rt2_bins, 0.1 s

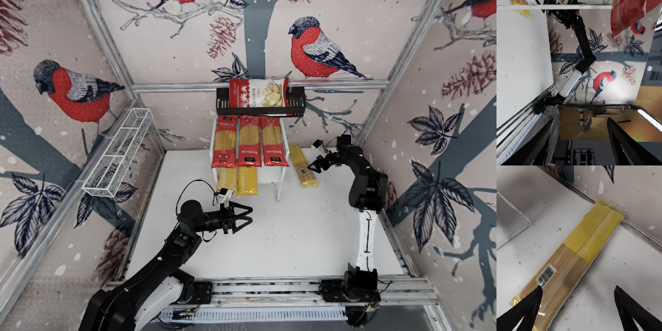R 583 -291 63, 42 53 -74, 72 -69 -8, 94. L 185 63 272, 15 -99 -1, 1 -1 100, 70. Camera -118 58 900, 64 0 -77, -1 -100 -1

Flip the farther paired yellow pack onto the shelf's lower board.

0 126 131 130 126 131 115 0 128 128 128 128 128 128 61
